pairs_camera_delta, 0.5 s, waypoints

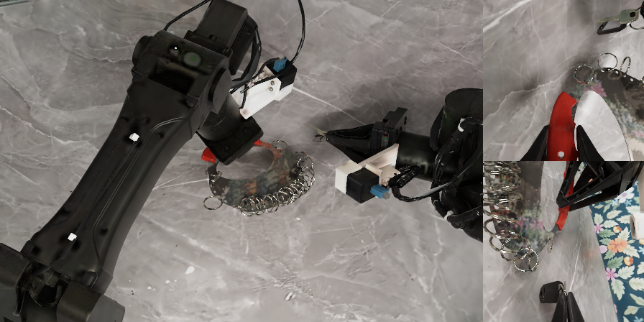R 135 -33 720, -85 -23 47, -5 -85 -52, 2. L -6 -29 714, 26 27 93, 59 71 -37, 29. Camera 754, 0 -31 -95

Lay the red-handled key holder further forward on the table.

R: position x=+0 y=+5 z=+5 rotation rx=-0.2 ry=+1.3 rz=+0.6 grip=-2 | L: position x=-7 y=-11 z=-7 rotation rx=+2.5 ry=-1.7 rz=-0.7 grip=-29
